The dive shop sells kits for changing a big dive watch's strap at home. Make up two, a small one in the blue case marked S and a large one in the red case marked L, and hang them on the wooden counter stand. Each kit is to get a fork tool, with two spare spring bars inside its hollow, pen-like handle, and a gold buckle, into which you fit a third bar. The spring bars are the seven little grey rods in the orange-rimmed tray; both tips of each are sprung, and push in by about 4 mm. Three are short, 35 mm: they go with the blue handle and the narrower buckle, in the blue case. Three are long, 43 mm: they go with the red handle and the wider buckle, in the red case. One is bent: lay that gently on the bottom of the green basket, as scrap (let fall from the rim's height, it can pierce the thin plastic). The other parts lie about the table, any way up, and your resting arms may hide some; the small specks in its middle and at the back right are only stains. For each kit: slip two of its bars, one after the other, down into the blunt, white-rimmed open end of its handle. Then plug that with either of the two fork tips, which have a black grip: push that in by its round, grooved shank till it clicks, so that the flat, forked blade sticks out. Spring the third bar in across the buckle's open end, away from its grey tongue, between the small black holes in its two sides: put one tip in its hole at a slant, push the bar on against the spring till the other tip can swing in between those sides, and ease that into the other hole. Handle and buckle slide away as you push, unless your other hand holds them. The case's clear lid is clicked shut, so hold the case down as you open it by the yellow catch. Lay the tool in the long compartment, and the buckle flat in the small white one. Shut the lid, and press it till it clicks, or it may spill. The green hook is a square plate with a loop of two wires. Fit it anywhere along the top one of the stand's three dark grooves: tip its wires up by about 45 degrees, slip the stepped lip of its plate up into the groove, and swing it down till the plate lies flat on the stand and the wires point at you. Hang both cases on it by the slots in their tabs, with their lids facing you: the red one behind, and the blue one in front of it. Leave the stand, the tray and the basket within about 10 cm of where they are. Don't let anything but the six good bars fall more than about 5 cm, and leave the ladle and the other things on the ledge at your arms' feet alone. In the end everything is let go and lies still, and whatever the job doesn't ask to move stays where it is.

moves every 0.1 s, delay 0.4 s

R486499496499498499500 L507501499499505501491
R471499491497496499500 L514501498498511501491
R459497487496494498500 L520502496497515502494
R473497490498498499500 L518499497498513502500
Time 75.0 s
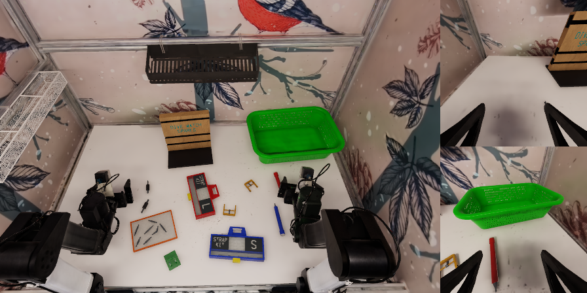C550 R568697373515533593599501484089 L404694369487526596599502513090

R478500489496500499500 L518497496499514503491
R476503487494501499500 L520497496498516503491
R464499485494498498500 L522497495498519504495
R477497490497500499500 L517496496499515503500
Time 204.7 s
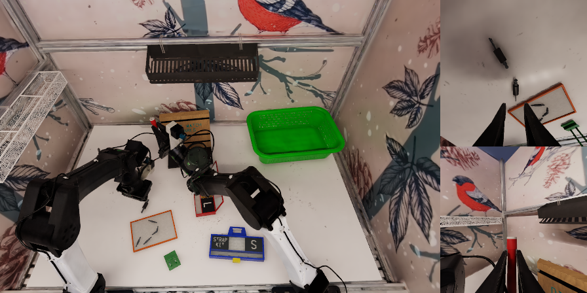C550 R443648396433458562567504574013 L427706358499600504596502472028

L498505491495498501500
L498503493496498501500
L498501495
L499500496
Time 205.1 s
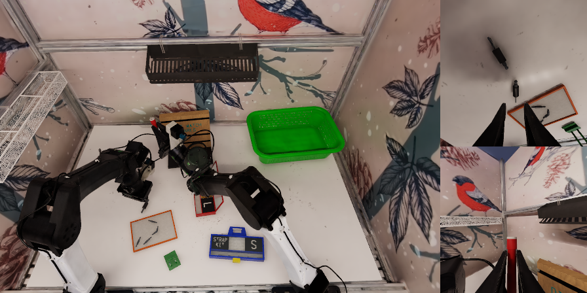C550 R443648396433458562567504574013 L427707357499600503596502472028

L499499498
hold
hold
hold
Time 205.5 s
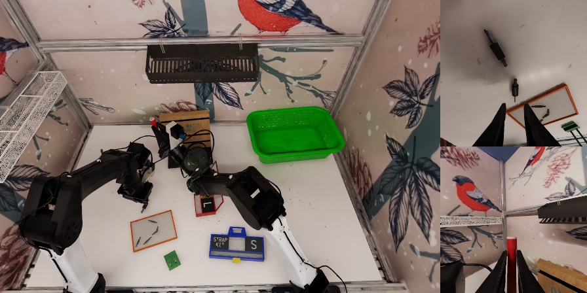C550 R443648396433458562567504574013 L427708356498600501596502474028

hold
L497502513499494498500
L494505524498487496500
L493501533498482496500
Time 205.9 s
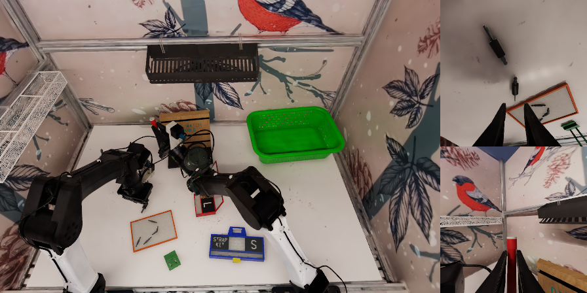C550 R443648396433458562567504574013 L427708356498600500596502474028

L491494536499478496500
L495491535501477498500
L500494533502476499500
L504503529501478500500
L506509525501481501500
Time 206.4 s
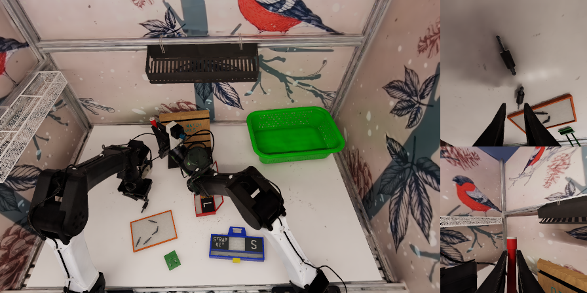C550 R443648396433458562567504574013 L424710363499600497599501487028

L507510522502484501500
L506507520502487501500
L505506517503491501500
L505505515504495500500
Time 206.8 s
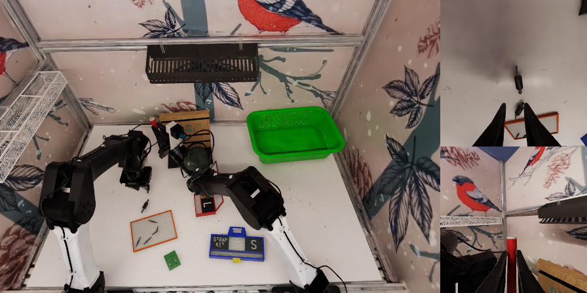C550 R443648396433458562567504574013 L425710372499600497600501508028

L503506511504498500500
L503504509503499500500
L502507507
L502509505
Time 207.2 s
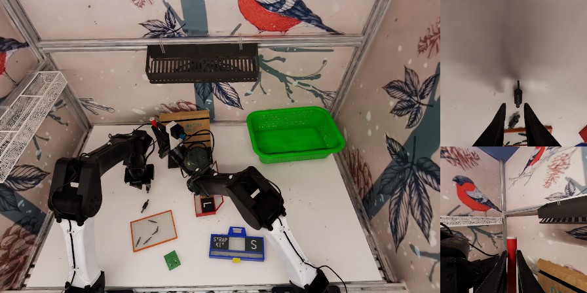C550 R443648396433458562567504574013 L425714375498600497598502518028

L502511505
L502510504
L502508502
L501506502
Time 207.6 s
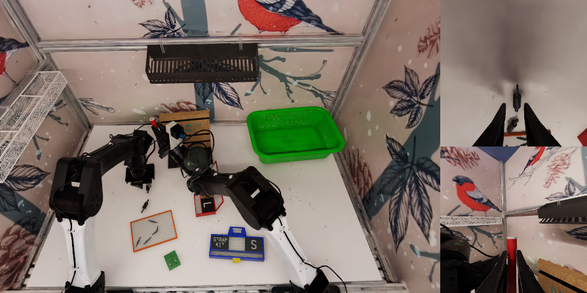C550 R443648396433458562567504574013 L425715376498600498598502519028

L501505502
L501504502
L501504502
L501504501
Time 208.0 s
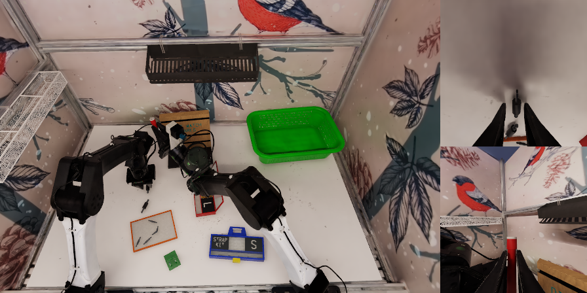C550 R443648396433458562567504574013 L426716376498600498598502519028

L501502500
hold
hold
hold
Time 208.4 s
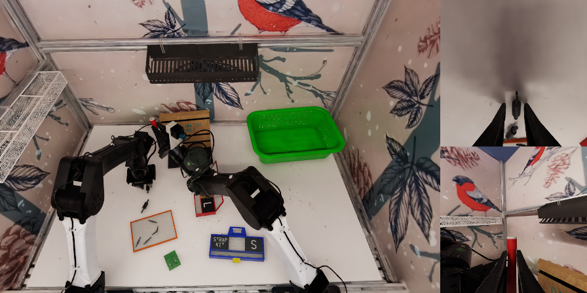C550 R443648396433458562567504574013 L426717377498600499598502519028

hold
L500500500500500500472
L500500500500500500472
L500500500500500500487
L500500500500500500489
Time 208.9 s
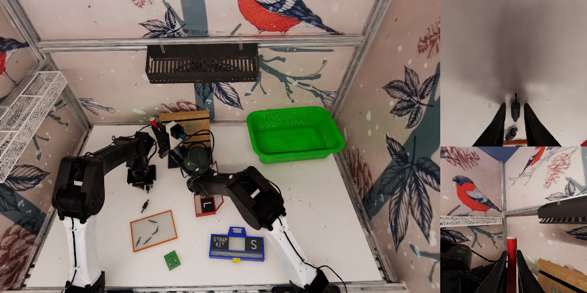C550 R443648396433458562567504574013 L426717377498600499598502519028

L500500500500500500489
L500500500500500500489
R507504497495499500490 L501485501501500500490
R513507494490498500490 L501470502502500500490
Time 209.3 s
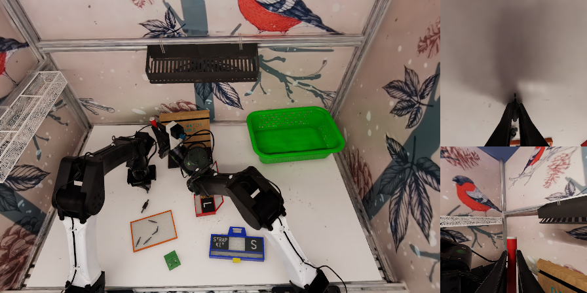C550 R443648396433458562567504574013 L426717377498600499598502519012

R518510491486497499490 L502455505504500499490
R516503492488497501490 L502453508505500499490
R518504489485497502490 L504447513513502494490
R522512487480497502490 L506445515519504490490
R523525485474496501490 L507442518523506487490
R521527485472497502490 L508442523526508486490
R515532485472497503490 L506444529527508486490
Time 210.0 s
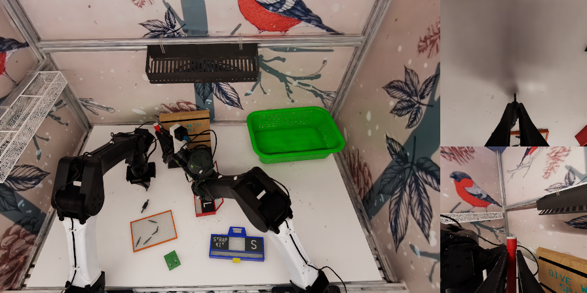C550 R447650393431467564565511575013 L426711378498600500598502519012

R511540484471498503490 L504446532528507487490
R503547483472498503490 L503452533527506488490
R497550483472499502490 L504456534526506490490
R493541483478499503490 L504461530522506492490
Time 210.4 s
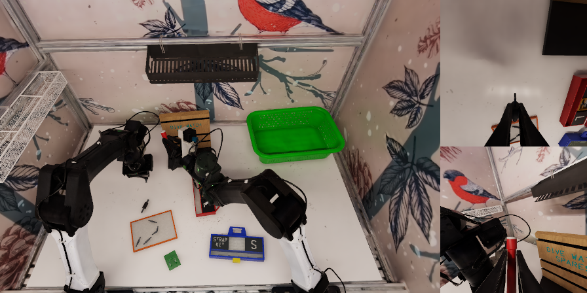C550 R453657388429483568562529573013 L428698381509598518598489514012

R486539482481499503490 L504462529521505492490
R483541484483499503490 L503461527522505492490
R480549485482499503490 L503459527523505491490
R484546490485500501490 L502461523520504493490
